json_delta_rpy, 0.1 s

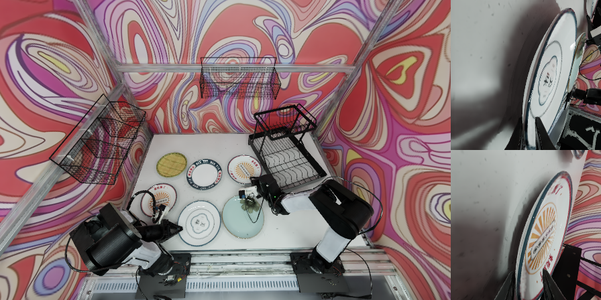R 361 -86 28, 76 32 -56, 51 23 83, 32. L 122 268 27, 23 -78 -59, 17 -56 81, 13. Camera -51 62 794, 63 0 -77, -1 -100 0

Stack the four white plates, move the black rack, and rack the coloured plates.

{"left": {"position": {"x": -0.3, "y": -0.2, "z": 0.5}, "rotation": {"roll": -0.2, "pitch": 0.1, "yaw": -0.1}, "grip": 0.00}}
